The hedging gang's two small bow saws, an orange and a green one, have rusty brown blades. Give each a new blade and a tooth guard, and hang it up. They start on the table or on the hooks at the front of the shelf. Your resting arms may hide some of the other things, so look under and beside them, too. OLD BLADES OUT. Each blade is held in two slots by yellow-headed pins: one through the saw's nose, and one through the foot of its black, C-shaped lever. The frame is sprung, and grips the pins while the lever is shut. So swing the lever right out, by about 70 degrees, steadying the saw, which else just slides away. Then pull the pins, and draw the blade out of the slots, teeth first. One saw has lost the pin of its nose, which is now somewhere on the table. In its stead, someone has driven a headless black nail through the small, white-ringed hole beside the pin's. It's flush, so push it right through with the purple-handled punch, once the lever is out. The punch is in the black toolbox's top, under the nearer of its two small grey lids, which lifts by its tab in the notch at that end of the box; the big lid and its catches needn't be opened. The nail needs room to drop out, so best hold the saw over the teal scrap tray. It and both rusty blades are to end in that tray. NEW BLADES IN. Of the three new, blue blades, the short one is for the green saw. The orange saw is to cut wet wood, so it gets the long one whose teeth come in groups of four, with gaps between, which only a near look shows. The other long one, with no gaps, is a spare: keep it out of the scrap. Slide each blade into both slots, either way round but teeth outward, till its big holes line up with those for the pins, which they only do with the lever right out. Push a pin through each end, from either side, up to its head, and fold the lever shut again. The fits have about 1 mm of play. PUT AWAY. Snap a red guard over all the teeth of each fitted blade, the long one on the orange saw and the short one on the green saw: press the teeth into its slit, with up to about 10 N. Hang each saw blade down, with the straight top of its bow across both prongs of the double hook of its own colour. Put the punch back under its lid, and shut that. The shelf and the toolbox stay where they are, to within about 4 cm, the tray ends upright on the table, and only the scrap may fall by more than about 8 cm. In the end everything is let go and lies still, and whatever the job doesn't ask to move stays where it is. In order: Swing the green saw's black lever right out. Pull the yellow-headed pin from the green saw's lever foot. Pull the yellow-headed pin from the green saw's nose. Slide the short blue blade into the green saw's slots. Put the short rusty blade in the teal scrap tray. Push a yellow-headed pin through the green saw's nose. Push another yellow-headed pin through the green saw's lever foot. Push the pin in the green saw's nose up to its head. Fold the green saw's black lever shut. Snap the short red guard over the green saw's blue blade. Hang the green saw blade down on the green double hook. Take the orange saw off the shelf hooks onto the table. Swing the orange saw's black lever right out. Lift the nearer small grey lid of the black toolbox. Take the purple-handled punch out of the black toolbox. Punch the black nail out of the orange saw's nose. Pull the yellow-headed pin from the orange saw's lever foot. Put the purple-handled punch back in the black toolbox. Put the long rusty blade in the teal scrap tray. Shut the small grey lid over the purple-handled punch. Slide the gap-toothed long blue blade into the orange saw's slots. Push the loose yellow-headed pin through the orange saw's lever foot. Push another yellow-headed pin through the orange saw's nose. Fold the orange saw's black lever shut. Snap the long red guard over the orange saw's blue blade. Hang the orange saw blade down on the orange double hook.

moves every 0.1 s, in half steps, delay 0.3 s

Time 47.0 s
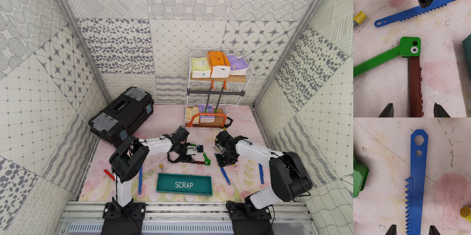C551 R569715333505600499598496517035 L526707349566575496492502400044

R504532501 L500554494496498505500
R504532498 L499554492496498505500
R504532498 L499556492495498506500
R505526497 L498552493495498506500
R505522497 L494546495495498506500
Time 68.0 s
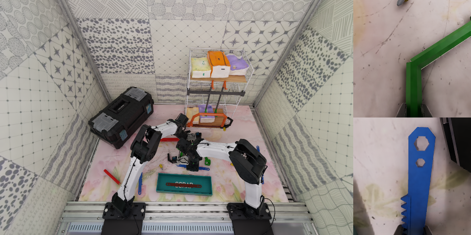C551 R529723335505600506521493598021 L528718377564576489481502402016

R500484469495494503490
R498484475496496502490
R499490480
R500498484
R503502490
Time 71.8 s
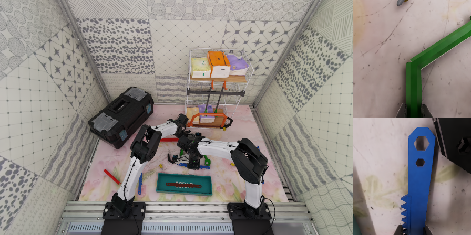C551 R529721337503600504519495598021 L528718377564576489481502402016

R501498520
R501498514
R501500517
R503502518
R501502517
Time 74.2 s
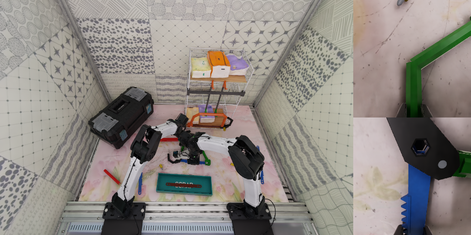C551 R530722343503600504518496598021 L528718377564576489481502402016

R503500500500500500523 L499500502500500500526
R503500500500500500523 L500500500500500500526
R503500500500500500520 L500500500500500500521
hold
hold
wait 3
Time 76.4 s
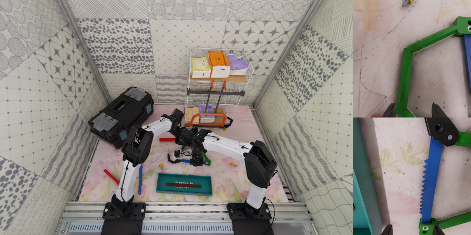C551 R534706337506600504519495598043 L519707374561579492495494400040

R596486496496510480500 L476502488481466513500
R606484499495510478494 L475500489481464513500
R606484499495510478494 L475500489481464513500
R605486495495508478500 L474500488481464513500
R605484495493508478500 L472502487480464514500
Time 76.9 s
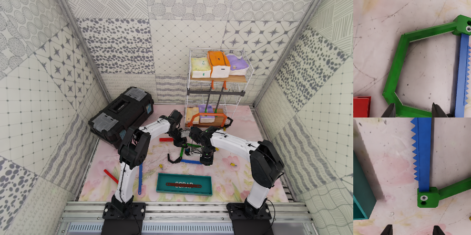C551 R550705338517599500528495596042 L515706371556582494511485402040

R605484495493506478500 L471504485480464514500
R605486495493506478500 L471504485478462516500
R604486492494506476500 L471504485477462514500
R603486491492506475500 L471502485477462514500
R603486494492506475500 L469504484480462514500
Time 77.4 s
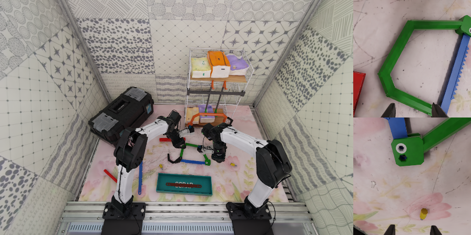C551 R568703340528596495536494593038 L510705368551586496531477408040

R583510490493502481500 L466502478477458517500
R563536485493500486500 L461502477473454519500
R534534485495496490500 L459502478472450521500
R514518496500496494500 L457504473472448521500
R506506502 L454504471470448522500
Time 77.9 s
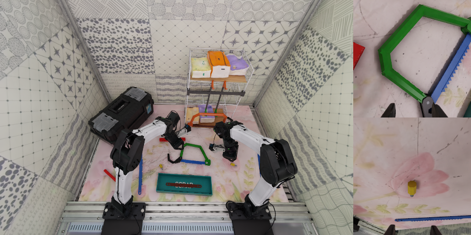C551 R585703341538592490542492590038 L506704365546589496548471417040

R506504500 L454504471470446522500
R505502497 L454502474469446524500
R505502494 L453504472469446524500
R505502491 L450504473469444524500
R504502493 L448504474469444524500
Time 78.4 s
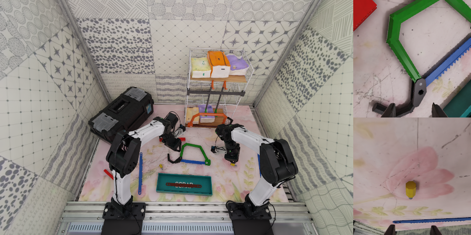C551 R589706340540591490542491590038 L499703359537593494573467441040

R502502494 L447504473469444524500
R501500496 L448504471469444524500
R501500496 L448504468468444525500
R501500496 L448502468468444525500
R501500496 L448500468468446525500
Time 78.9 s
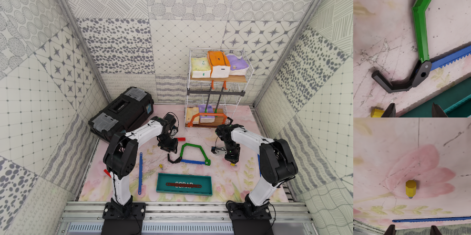C551 R589707340542590490541491591038 L492702354529595488590469470040

L448502466468446525500
L446502464467446527500
L448500463467446527500
L448500463467446527500
L449500461467446527500
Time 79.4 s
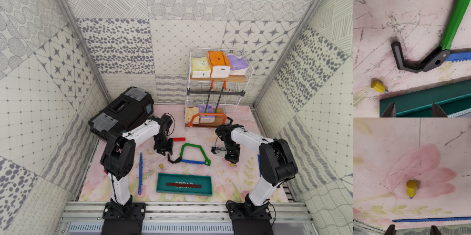C551 R589707339542590490541492591038 L486701349524595481597476499040

L449502461465446525500
L453504462465446525500
L462514467472458521500
L474520472478472516500
L483522477485482511500
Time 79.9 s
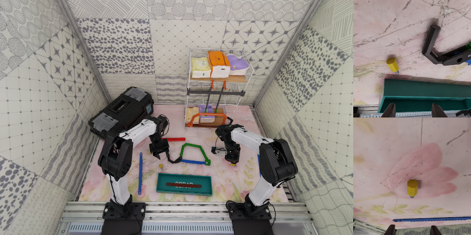C551 R589707339542590489541492591038 L479699343520594472595489530040

L486522485488486508500
L488522490492488506500
L490524494493490505500
L490526494493490505500
L491520495493492505500
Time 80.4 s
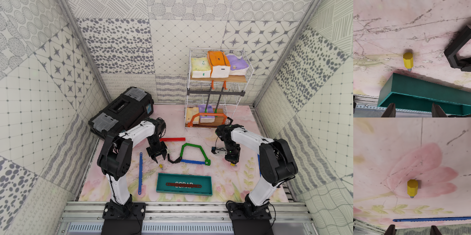C551 R589707339542590489541492591038 L476702339517592466589500545040

L490516497493492505500
L491512498493492505500
L491512495493492505500
L491512495493492505500
L490512494493492505500
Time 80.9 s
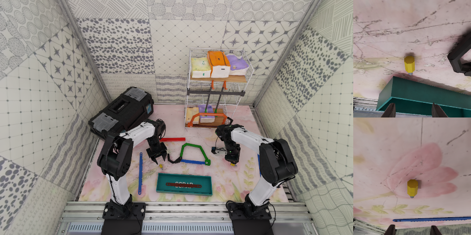C551 R589707339542590489541492591038 L476704338517592466589500546040

L491510495493494505500
L493508496495496503500
L497506497
L497506497
L498506496
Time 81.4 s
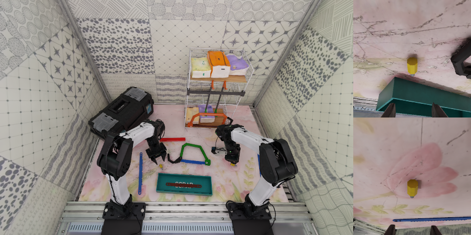C551 R589707339542590489541492591038 L475704338517592466588501548040

L498504496
L498500499
hold
hold
hold
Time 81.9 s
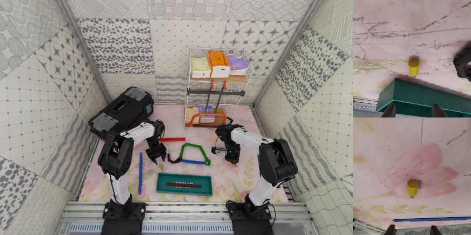C551 R589707339542590489541492591038 L475705338517592464587503549040

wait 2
R500512500 L501514498
R500524500 L503530497
R502542501500500503500 L504548498
R500552506 L507556501
R499546510 L511544509
R497536516505502504500 L511536512508500497500
R496530517507502504500 L512532513508500497500
R497522516505502504500 L511524509505500497500
R498522511 L511524509
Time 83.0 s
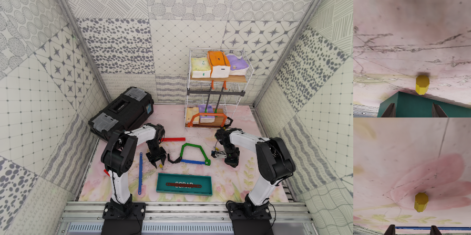C551 R590713337543589487540495592038 L474713336515591461587506549040

R498520511 L510522506
R499522510 L509524505
R501518508 L510518503
R501520508 L509512505
R501522508 L510508506
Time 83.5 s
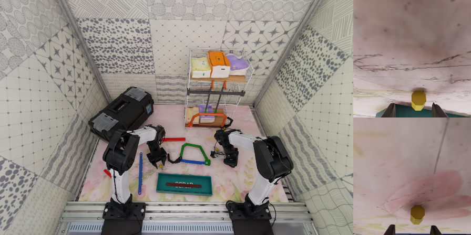C551 R590716338542590488540494592038 L474717337516591462587505549040

R502524507 L509506505
R499518507 L509506502
R499512510 L509504502
R499508510 L507504501
R499508507 L506502502
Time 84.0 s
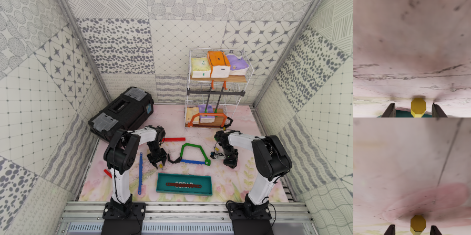C551 R590719337542590488540494592038 L474718337516591462587505549040

R499508507 L504502501
R499508507
R499506504
R499504504
hold
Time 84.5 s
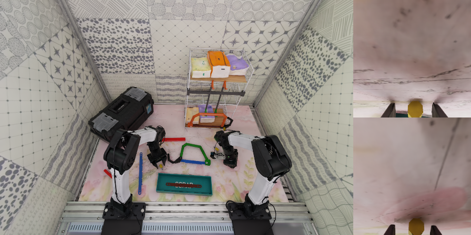C551 R590720338542590488540493591038 L475719338517592464587503549040

hold
hold
hold
hold
R500500500501500498462 L498498499500500500460
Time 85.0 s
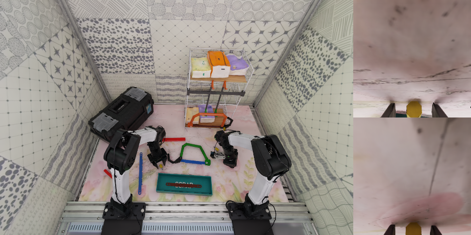C551 R590720338541590488541493591038 L475719337517592464587503549040

R500500500501500498462 L498498499500500500460
R500500500501500498484 L498498499500500500483
R500500500501500498488 L500498500500500500489
R501500498501500498488 L500498500500500500489
R501500498501500498488 L500498500500500500489
hold
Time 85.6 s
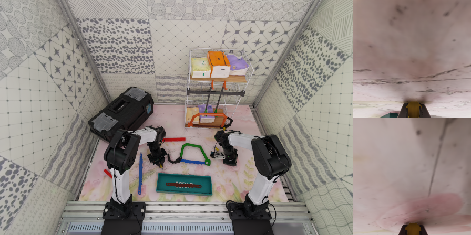C551 R590720339541590488541493591013 L475719337517592464587503549013

hold
R500488500 L500486500
R500476500 L500474500
R500458500 L500456500
R500438500 L500436503
R495422503 L506422508
R490416505 L508416507507502498490
R480432501508502515490 L512434505516512493490
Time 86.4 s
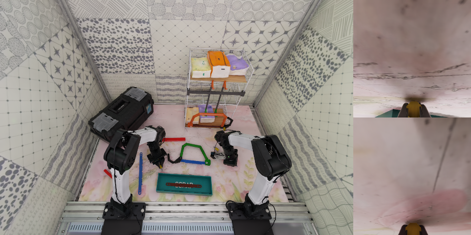C551 R591719338542590488541494591013 L475717336516591462587505549013

R471450496512502529490 L511454502526522488490
R458464493517504541490 L515470505533530483490
R451476492519502548490 L516480509540536481490
R444486497521502552490 L521486518545538478490
R439488506524500555490 L526488525548540478490
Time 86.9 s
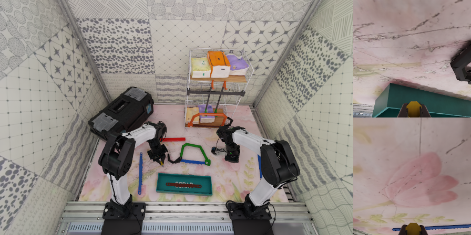C551 R588709339536593493542491590013 L477707337518593467589499545013

R436486513527500558490 L528486532552540476490
R433484516529500559490 L531486535552540476490
R432480518530500557490 L531484535553540475490
R429478521531500559490 L531482537553540475490
R429476521531500559490 L534482537556540474490
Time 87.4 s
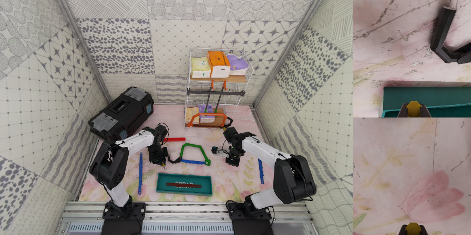C551 R581709335508600503548493588013 L480707336524595481595481523013

R429474524533500560490 L537478537555540473490
R429470524533502560490 L540476537555542473490
R428466525534502561490 L540474540556542472490
R428462528536502563490 L543472539557542470490
R428460528536502563490 L544470538557542470490
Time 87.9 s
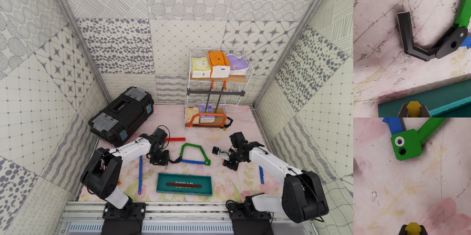C551 R572711334479596516551497586013 L483707337533594496594467496013

R427456530536502563490 L547466538559542469490
R427452530539500562490 L548464539557542467490
R429446531539500562490 L547462538557542467490
R429442531540500564490 L548458539560542467490
R432438534543500563490 L547456538560542467490
